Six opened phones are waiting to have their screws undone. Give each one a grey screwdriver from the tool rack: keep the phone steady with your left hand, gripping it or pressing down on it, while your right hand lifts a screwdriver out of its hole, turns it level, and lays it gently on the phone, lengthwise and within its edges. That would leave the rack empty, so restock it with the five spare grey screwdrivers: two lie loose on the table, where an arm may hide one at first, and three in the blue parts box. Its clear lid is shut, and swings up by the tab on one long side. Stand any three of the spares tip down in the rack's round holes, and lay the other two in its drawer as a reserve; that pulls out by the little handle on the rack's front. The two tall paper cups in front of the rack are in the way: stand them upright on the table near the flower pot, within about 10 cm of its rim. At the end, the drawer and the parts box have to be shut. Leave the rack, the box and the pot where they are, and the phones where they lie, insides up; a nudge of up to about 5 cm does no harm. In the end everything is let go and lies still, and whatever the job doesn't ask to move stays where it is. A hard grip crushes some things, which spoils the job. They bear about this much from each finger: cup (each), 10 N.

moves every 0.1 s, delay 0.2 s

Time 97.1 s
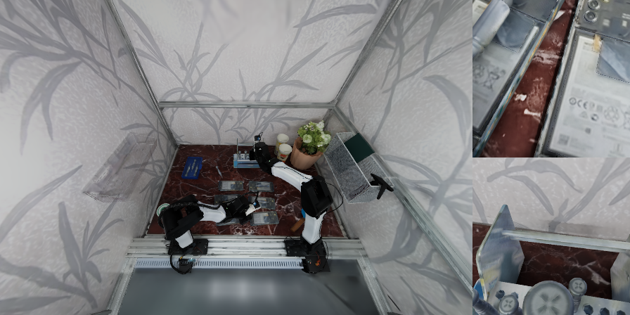C551 R529670401483549585599510514014 L522718318563576519533497406004

R557535432463531522500 L496506498498500503500
R555537430461532523500 L496506497498500503500
R552538427460532523500 L496506497498500503500
R540537423460532524500 L496506497498500503500
R530537419460531524500 L496506498498500503500
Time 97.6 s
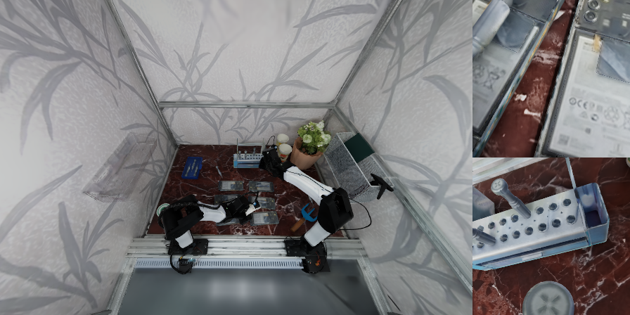C551 R546678381492575566591532475014 L522718318563576519533497406004

R517535417460531525500 L496506498498500503500
R509533415460532525500 L496506498498500503500
R497531414460532525500 L496506497498500503500
R488529413460533525500 L496506497498500503500
R480528412460532525500 L496506497498500503500
